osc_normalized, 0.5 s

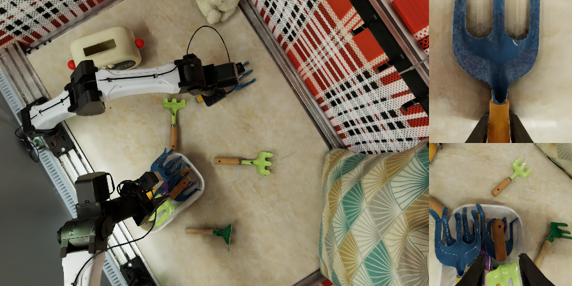R 234 -69 156, 71 -14 -69, 9 -96 28, 36. L 525 122 15, 26 -2 -97, -6 -100 0, 21. Camera 401 -72 892, 3 5 -100, 85 -52 0

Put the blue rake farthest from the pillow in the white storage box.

[0.177, -0.088, 0.092, 0.200, 0.195, -0.157, 0.16, 0.006, 0.001, 0.345, -0.014, -0.036, 0.002, 1.00]
